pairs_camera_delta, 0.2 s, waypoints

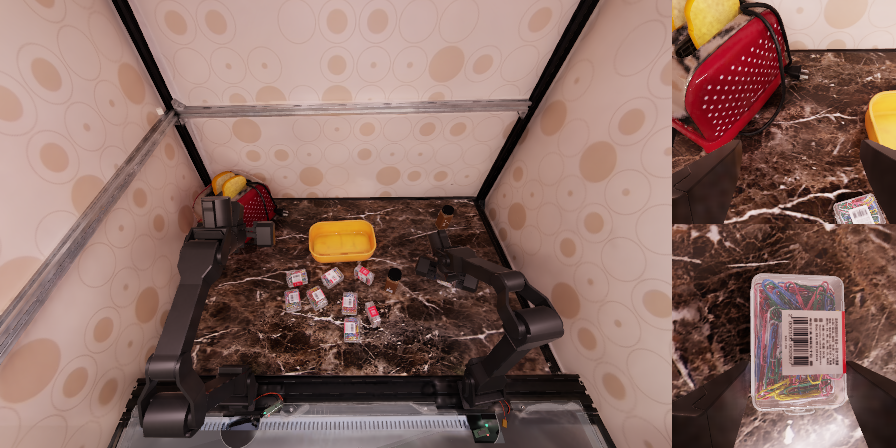R 372 185 943, 31 36 88, 87 25 -42, 47. L -247 12 756, -1 -20 98, 100 0 1, 63. Camera 876, -1 -64 -77

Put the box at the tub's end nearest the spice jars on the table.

R: position x=+0 y=+6 z=+8 rotation rx=-0.2 ry=+0.2 rz=+0.0 grip=+17 | L: position x=+0 y=+0 z=+0 rotation rx=+0.0 ry=-0.2 rz=+0.1
